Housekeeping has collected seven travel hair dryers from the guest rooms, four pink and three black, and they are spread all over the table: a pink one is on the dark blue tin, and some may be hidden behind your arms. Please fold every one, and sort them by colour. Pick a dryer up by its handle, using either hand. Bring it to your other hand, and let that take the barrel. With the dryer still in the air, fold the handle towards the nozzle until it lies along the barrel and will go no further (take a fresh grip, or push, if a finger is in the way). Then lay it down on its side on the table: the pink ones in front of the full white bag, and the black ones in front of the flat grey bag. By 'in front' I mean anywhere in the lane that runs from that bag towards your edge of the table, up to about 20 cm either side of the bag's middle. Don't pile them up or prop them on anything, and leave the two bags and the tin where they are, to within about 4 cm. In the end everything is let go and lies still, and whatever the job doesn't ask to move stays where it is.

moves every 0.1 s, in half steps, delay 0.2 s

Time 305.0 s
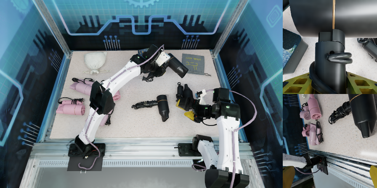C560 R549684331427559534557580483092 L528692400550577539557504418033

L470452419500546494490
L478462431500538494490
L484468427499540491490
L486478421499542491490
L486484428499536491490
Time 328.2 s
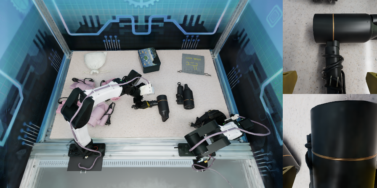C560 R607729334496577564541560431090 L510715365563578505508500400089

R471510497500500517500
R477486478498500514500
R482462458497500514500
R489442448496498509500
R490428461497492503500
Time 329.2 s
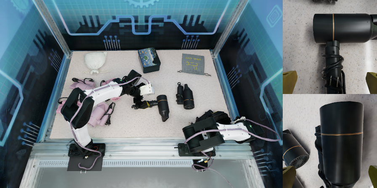C560 R606717327492576564537562431090 L510715365563578505508500400089

R484466487495496502500
R488468487494496500500
R486470488494496500500
R486470488494494500500
R486470486494496500500
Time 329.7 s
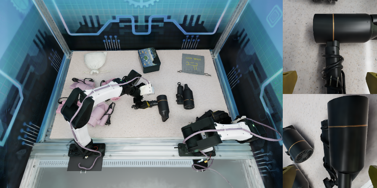C560 R604714327490576564537562431090 L510715365563578505508500400089

R488476487494496500500
R487482488493496501500
R489488491494496500500
R491488490494496500500
R491490490494496500500
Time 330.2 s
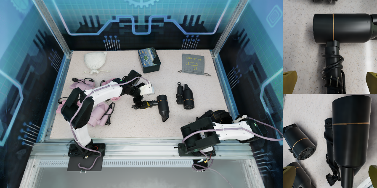C560 R604711326489576564537562431090 L510715365563578505508500400089

R491490490494498500500
R493492491494498500500
R495498491494500500500
R497500492494500500500
R498502495
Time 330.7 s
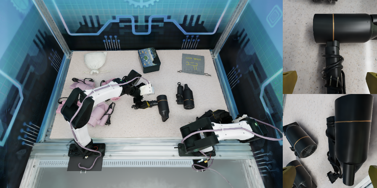C560 R603709325488577563538562431090 L510715365563578505508500400089

hold
hold
hold
hold
hold
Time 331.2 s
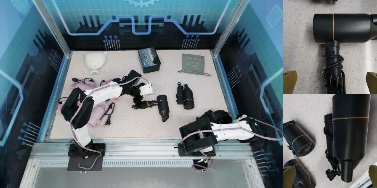C560 R602710325488578561538560430090 L510715365563578505508500400089

L501526498
L503550497501498496500
L508572497501496496500
L509586495501496496500
L512570498501496496500
L517552500504496495500
L518540503506496496500
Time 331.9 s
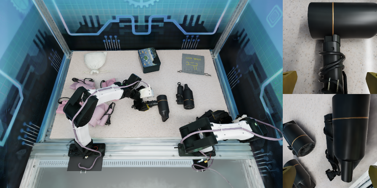C560 R602710325488579561538560430090 L510725364563577505508499400089

L514542502
L509544499
L503542497
L503540497
L501540496
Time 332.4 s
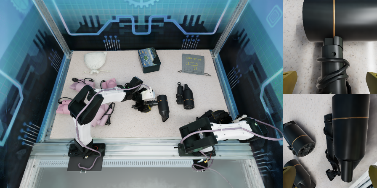C560 R602710325488579561538560430090 L514729365566575506508501400089

L501542496
L501542496
L497536497
L495532496
L493526497
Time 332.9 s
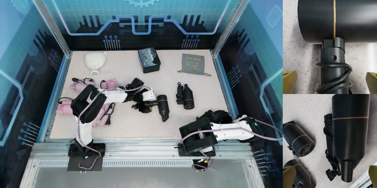C560 R602710325489579561538560430090 L515732365566575506508501400089

L493526497500496504500
L491528494500496504500
L493528495500496504500
L493524495
L496514499
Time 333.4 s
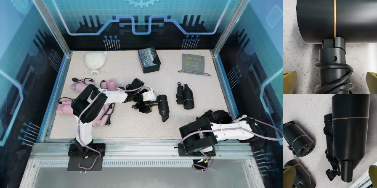C560 R602710325489579561538560430090 L515734365566575507509501400089

hold
hold
hold
hold
hold
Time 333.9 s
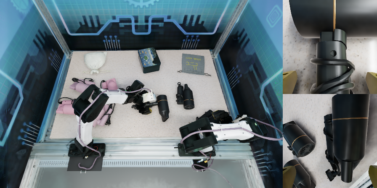C560 R602710325489579561538560430090 L514735365565576508510502401089

L499500497500500500460
L501500498500500500460
L498502499500500500460
L500498500500500500460
L500498500500500500460
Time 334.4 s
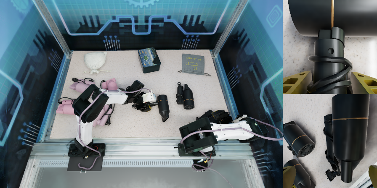C560 R603710325489579561538560430090 L514736365565576508510502401043

L500498500500500500460
L500498500500500500460
R471476514497488501500 L495474502500502500490
R439450527496476500500 L490450503499504502490
R414444526494470504500 L492426499497512501490
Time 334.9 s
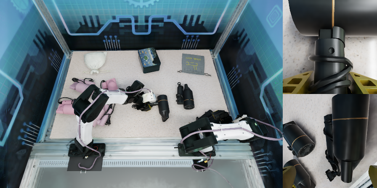C560 R602709325489579561539560430090 L514736365565576508510502401043

R399456509490474513500 L497404492495520502490
R403478494487482523500 L504390491494526498490
R402484486485482522500 L513382488496532490490
R403486485485480520500 L526374484497536481490
R407486484487480516500 L532376480496538479490
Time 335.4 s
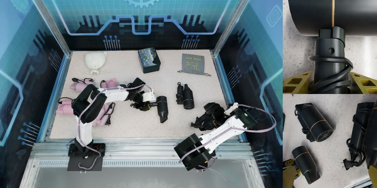C560 R587698331477578558556560443090 L512731363557582498502496400043

R412484482491484516500 L535374471497540475490
R414480483495486513500 L537376461498542473490
R420478485497488514500 L536384452495542474490
R425474483500490515500 L535378445493542474490
R441472487502496516500 L540372438493542474490
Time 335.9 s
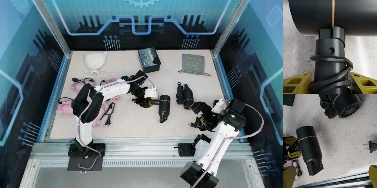C560 R567693329460575552564564458090 L515720361557581487485495401043

R451470493506498513500 L539374436491542473490
R471476503505504509500 L529394443491534475490
R478478511505506509500 L520418456489524478490
R485480516505508509500 L511440468490516483490
R483480515506506507500 L512444477491512484490
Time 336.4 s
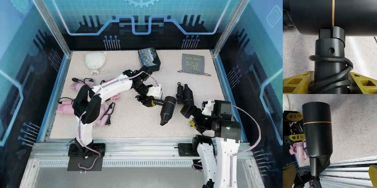C560 R554689324447570548561571465090 L520708354558578476467495406043

R488482514509506506500 L516440481493510480490
R491484516509506504500 L519440484494510478490
R496486520507508503500 L519440484494510478490
R494488519507506503500 L519446486495508481490
R493488519508506501500 L512458486493506484490
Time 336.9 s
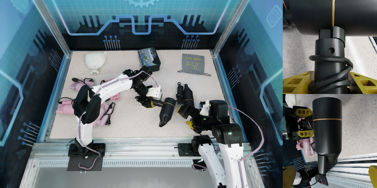C560 R550686322441566547558575467090 L520706353558577474465494406043

R493488519510506502500 L505470487494504489490
R496490520510506502500 L502478490497504492490
R503494525509510499500 L500482494
R505496526507510499500 L500484500
R506498524508508497500 L499486502
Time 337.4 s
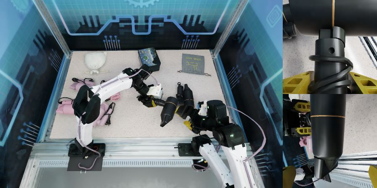C560 R547684322438564546556577468090 L522703351562572469462493408043

R506498522508508497500 L499488502
R506498522508506497500 L499492502
R504498521510506497500
R503500519508504497500
R503502514505504498500 L501504503
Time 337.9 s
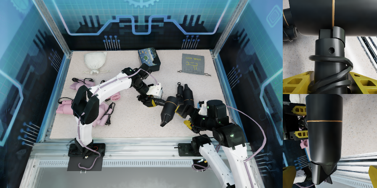C560 R547683323439563548555577468090 L522700351563572470462494408043

R503506508
R501508503
R501506498 L501504503
R501504498 L499504502
L499504502
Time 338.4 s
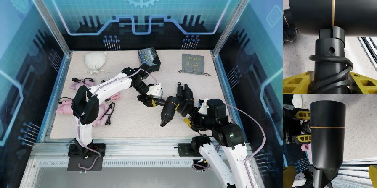C560 R548684325441563551555577469090 L522700351563572470462494408043

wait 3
R492504503
R483508510497502497500
R468516521497504497500
R464518537498510495500
R466526553497518497500
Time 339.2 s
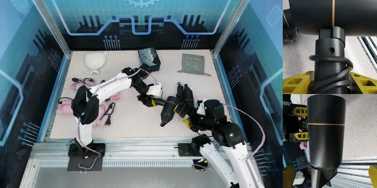C560 R544685323438564547558577472090 L522700351563572470462494408043

R470524559499520497500
R473520552501518498500
R477510540504514501500
R478506532504510501500
R482506529504508501500
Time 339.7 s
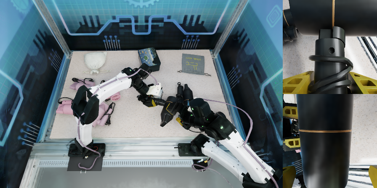C560 R538691330443567548559574467090 L522700351563572470462494408043

R483508526
R485510522
R487508516
R488508514
R488510514
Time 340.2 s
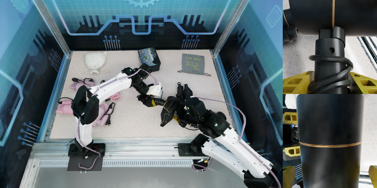C560 R536693333444566550557575466090 L522700351563572470462494408043

R488510513
R489508511
R493504508
R495504507
R496504505
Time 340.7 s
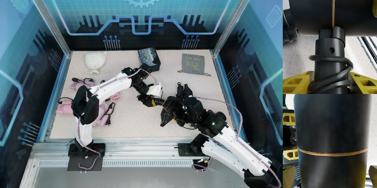C560 R534694334443565550557575467090 L522700351563572470462494408043

R496504505
R499504504
R499502504
hold
hold
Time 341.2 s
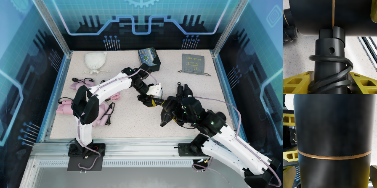C560 R534694335444566550557575466090 L522700351563572470462495408043

hold
hold
hold
R500500500500500500460
R500500500500500500460
R500500500500500500460
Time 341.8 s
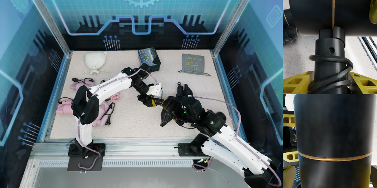C560 R534694335444566551557575466070 L522700351563572470462495408043

R498496499499498502460
R498496499499498502460
R498496499499498502460
R498496499
R498496499
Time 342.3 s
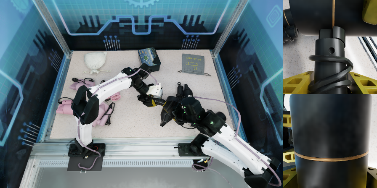C560 R534695335445566551558574466065 L522700351563572470462495408043

L500502500499500502528
L500502500499500502528
R498496499 L500502500499500502525
R496486500505498504490 L497504501
R493482501507498505490 L497504501
R494482504509498506490 L497504501
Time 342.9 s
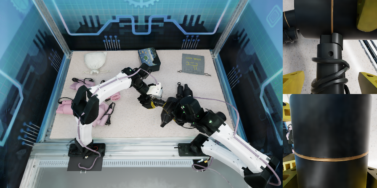C560 R535697335447570548560571463065 L522700351564571470461495408070

R494482504509500506490 L496506500
R496482505509500506490 L483482506499496504500
R496484505507500505490 L471456512498492506500
R495488507505500504490 L464430516498490506500
R495490507 L462438513499490504500
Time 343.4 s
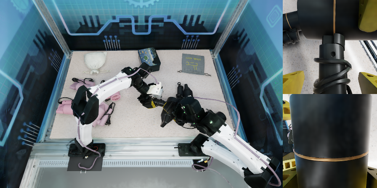C560 R535696335446569549559572464065 L522697352564571470462496408070

R495492507 L461444527495486507500
R496492505 L461448538494482509500
R497496503 L466446551494478509500
L472480536491484511500
L481526531485484516460
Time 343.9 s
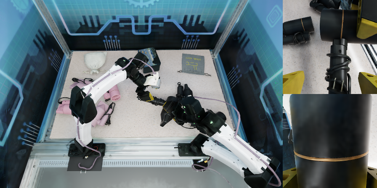C560 R534695335445567550558574465065 L518681360568569478469500405070

L488552530484486519460
L491554537487486516460
L493542540490486513468
L492534536494486510478
L494528532494488510500
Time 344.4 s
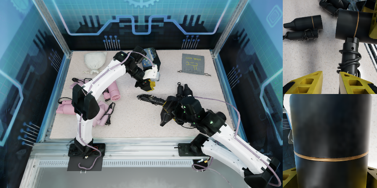C560 R534695335445567550558574465065 L517683365567571478475494403001

L494530530496488509500
L494530530496490509500
L493532529496490509500
L496532531496490509500
L494530526496490509500
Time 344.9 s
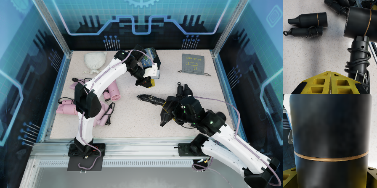C560 R534695335445567550558574465065 L518685368567572480479492403000

L494526521497492507500
L493522517497492507500
L493522517497494507500
L493522517498494506500
L491522516498494506500
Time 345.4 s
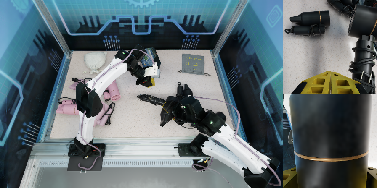C560 R534695335445567550558574465065 L518686370566572480480491402000

L493522512498494506500
L495518507498496506500
L499516502
L500512500
L501506498
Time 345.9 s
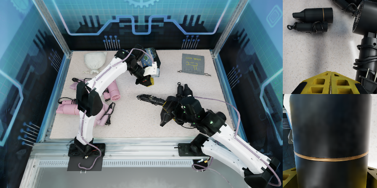C560 R534695335445567550558574465065 L517688372565574482484490402000

L501504498
hold
hold
hold
hold
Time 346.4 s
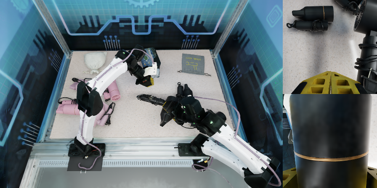C560 R534695335445567550558574465065 L517688372565574482484490402000

hold
L504530500
L507560499
L511580500
L513548505506500496500
L517528490509500493500
L520524467510500491500
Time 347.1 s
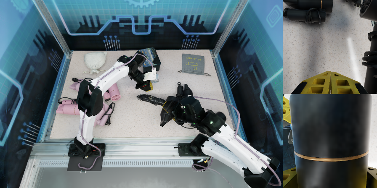C560 R534695335445567550558574465065 L516702371562575479485485402000

L516512461509502493500
L498474456513502490500
R499492504 L481444456517502485500
R498490506 L473442450513502488500
R499490508 L473448438510502491500
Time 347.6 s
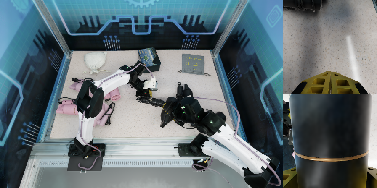C560 R534696334445569548559572465065 L514712365562576480486485402000

R501492507 L475456428509504493500
R504496506 L479462429507504494500
R504496506 L491460421504504495500
R504496506 L503458413504504495500
R505498504 L507460412502504494500
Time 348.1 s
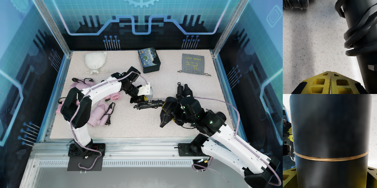C560 R533695334443567548558574466065 L508709354563575482486489402000

R505498504 L520456413502504494500
R505498504 L529456428503502493500
R503498503 L534458438503500493500
L530458447504500491500
L531458461504500491500
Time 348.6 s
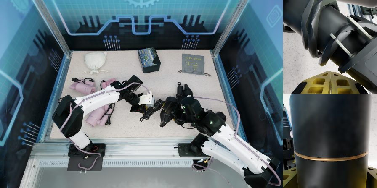C560 R534695335444567549558574466065 L510707339561577481484488402000

L531456471504500489500
L530456478504500489500
R497500497 L531454482505500487500
R497500497 L532454485507502488500
R497500497 L534452486508502486500
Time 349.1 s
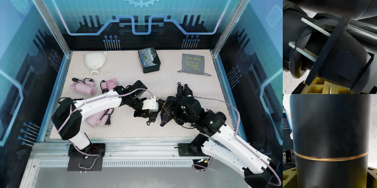C560 R534695335445567550558573466065 L514707334560577480486486402000

R497500497 L536452486508502486500
R497500497 L534450490508502486500
L530450495508502486500
L529450499509504484500
L528450500509504484500
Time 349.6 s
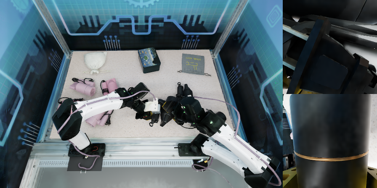C560 R534695335445567550558574465065 L515707331560578480486486402000

L528450500509504484500
L528450500509504484500
L523454501508502486500
R501504496 L521460502508502486500
R501506498 L519462501506502485500
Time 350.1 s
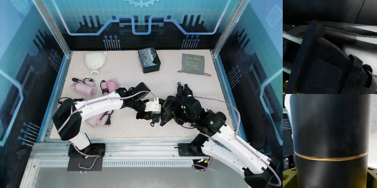C560 R534694336445566551557575466065 L516706331560578481486487402000

R499506497 L518464499503504486500
R500506496 L518466499503504486500
R500506496 L518470499503504488500
R500510496 L516474498503504488500
R500510496 L516476498503504488500
